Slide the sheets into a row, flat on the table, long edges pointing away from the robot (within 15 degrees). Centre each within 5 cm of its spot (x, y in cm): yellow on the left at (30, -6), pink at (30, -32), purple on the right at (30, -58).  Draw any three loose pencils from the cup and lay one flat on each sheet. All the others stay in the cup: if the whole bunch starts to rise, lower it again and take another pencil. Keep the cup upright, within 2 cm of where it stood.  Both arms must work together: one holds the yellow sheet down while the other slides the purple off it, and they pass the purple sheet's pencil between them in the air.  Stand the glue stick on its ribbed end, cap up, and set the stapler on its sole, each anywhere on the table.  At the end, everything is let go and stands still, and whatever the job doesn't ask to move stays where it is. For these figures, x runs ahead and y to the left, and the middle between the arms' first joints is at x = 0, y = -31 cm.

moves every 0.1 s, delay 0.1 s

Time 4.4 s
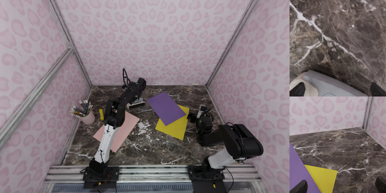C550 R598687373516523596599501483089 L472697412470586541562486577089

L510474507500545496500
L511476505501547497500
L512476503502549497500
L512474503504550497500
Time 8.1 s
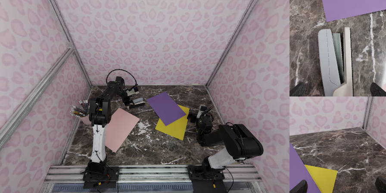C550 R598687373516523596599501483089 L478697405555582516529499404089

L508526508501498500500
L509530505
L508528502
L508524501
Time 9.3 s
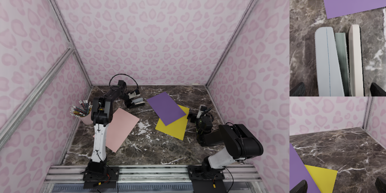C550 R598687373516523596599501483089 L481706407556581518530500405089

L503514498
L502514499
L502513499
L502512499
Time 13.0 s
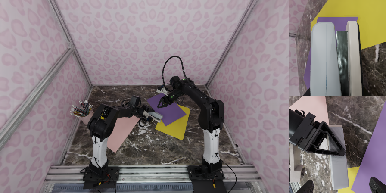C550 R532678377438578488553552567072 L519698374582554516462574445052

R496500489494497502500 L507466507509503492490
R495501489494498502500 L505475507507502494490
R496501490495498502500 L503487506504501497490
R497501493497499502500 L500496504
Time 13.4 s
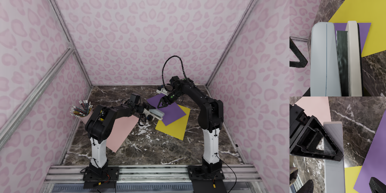C550 R532677376438577485552554566072 L521689375587547517465581452052

R499501496 L499501502
R500502498 L499503501
R501502499 L499504501
R501502499 L499503500
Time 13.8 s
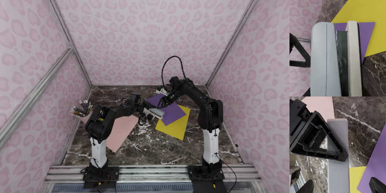C550 R531677375437576483550556566072 L521688376587546518466582454052

R501502500 L499504500
L499504500
L499504500
R501499502 L499504500
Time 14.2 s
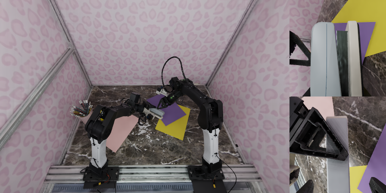C550 R531678374437576482550557565072 L521688376587546518466582454052

R501499502 L499504500
R500499502 L499504500
R500499502 L499503500
R493508498 L499503500
R485517494502501499500 L499503500
R482519493502501499494 L500502501
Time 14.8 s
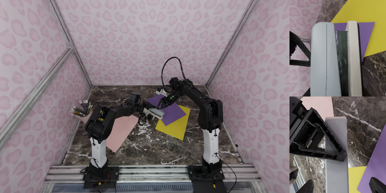C550 R530680374437576482550557565072 L521688376587546517466581453052

R480512497504502500494 L500502501
R484502504506502500493 L500502501
R488501505505503500500 L500502500
R493496505504502500500 L500502500
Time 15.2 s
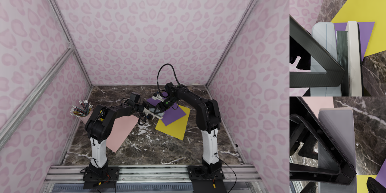C550 R525688370437575480549558565064 L521688376587547518466581453052

R496495503503502499500
R499493503503502499460
R500494503503502499460
R500494502502502499460
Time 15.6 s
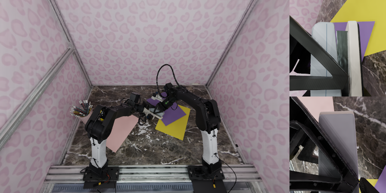C550 R523688370437575480549559565040 L521688376586547518466581453052

R503495503503502497465 L501501498
R503495503503502497465 L501501498
R503495503503502497465 L501501498
R502496503502502498490 L501502498
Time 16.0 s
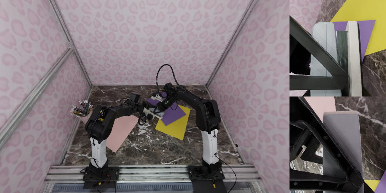C550 R523688370436575481549558565036 L521688376587546518466582454052

R501497503 L500503498
R501499502 L499504498
R500499502 L499505498
R500499502 L499505498498499501534
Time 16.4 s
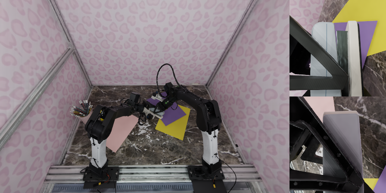C550 R523687370437576482550557565036 L521687376587545518466583455052

R500499502 L499505498498499501534
R501499502 L499505498498499501529
R496495499500498504490 L499505498
R495494498500497505490 L499504499
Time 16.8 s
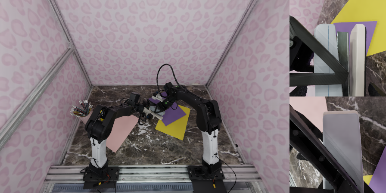C550 R525689371441579485555553564036 L521687376587546518467582454084

R494494497500497505490 L499504499
R494494497500497505490 L499503499
R495494498500498505490 L499503499
R496495499500498504490 L499503498
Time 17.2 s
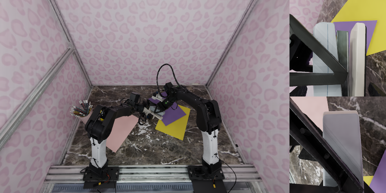C550 R524688371440578484554554564036 L521687377587546519466582453084

R497496499 L485496495
R498498500 L471488493
L464479497499494500500
L462467502501489498500
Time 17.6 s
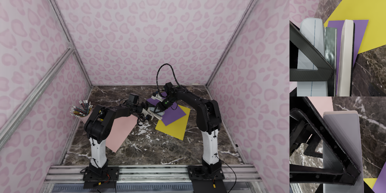C550 R523687371438576483551556565036 L517690375585549519466579450084

R514492509504507498490 L469470502499482497500
R527485517508514496490 L474477503496476497500
R550480526511520494490 L471482505495470496500
R569479535514525491490 L466481509495465494500
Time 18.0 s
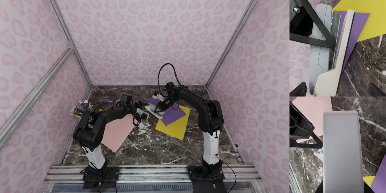C550 R526685372437576488554555564036 L506685373581550530475576440084

R581487536513525489490 L458480509496461491495
R586498530511525487490 L452479510497458489495
R587507519507522487490 L446481510497456487490
R587512512506521486490 L444481511498456486493
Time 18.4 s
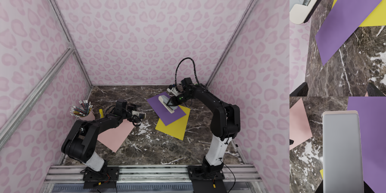C550 R550678380441580513571543555036 L494685371568552552502570428079

R587512506506519486490 L442483511498456484490
R587512503506518485490 L441485510499457483493
R588513499506518485490 L439487508500457481489
R588515497505518484490 L438488507501458480492
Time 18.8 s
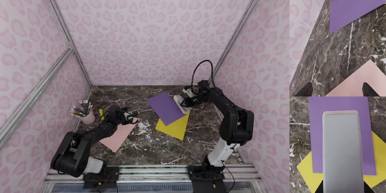C550 R577680381453584527585535540036 L476687371547551572540561431066

R590518494504519483490 L437488507502458480489
R590520493503520483490 L437488507503458480493
R592522493502522482490 L437489506505458480489
R593523493501524481490 L437491504505458480492
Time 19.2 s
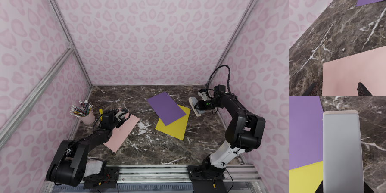C550 R603684377468587537594525522036 L457690369522551583574547452053

R585527495500525480490 L436493503506457480494
R578531495498526480490 L435493504506457481500
R556538495495522483490 L437494503507457482500
R538543494493519486490 L439498503506457484500
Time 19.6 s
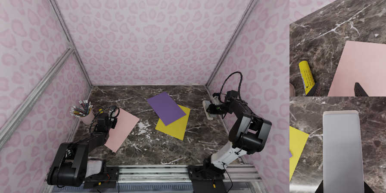C550 R626690374490590543599511500036 L439693368495552585594532486046

R523539496493515490490 L448502503505460486500
R516533496493512493490 L454502504505462489500
R513521499496509494490 L466495510507468492500
R512514501498507494490 L474492514507473495500
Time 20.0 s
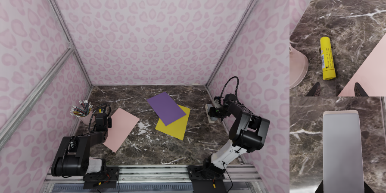C550 R630697372499592539599505491036 L425699366471557577596519521046

R511514500497506495490 L483490514507481497500
R510514499497506495490 L489490512505487499500
R510514499497505495490 L494489509505492500500
R509514499497505495490 L495488508505495501500
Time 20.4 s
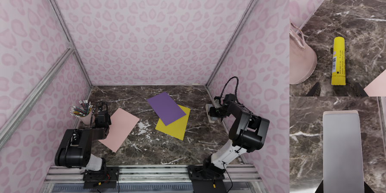C550 R631698373501592540599504489036 L420701368460557572591515539046

R508513498496505496490 L496488508504496502500
R506509498497504497490 L496489508504497502500
R505504498498502498490 L497489508504498502500
R503500499 L497490507503499502500
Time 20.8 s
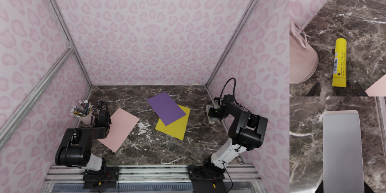C550 R632701372505593537599501486036 L419700368458556571590514542046

L498492505503499501500
L499494504
L500496502
L501497502
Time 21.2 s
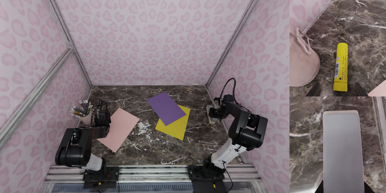C550 R633701372506593536599499485036 L418698369456555571589515543046

L501498502
L501498501
hold
hold
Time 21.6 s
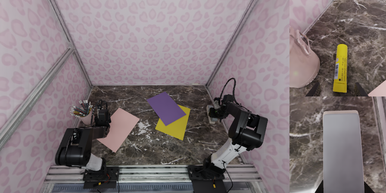C550 R633701372506593536599499485036 L419698370456554572589514543046

hold
R499503500 L497509507501504501500
R499506500 L494518515502507502500
R499510500 L493524517501508502500
R500513500 L493523516502507501500
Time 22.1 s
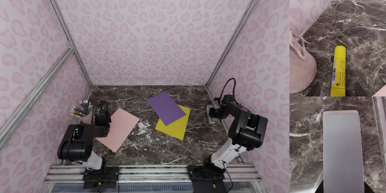C550 R633701372506593536599499485036 L418701372458553573590515541046

R500512500 L496516515503505501500
R500507501 L497516514502504500500
R500503502501500500540 L497510510502503500500
R500502502502500500540 L498504506
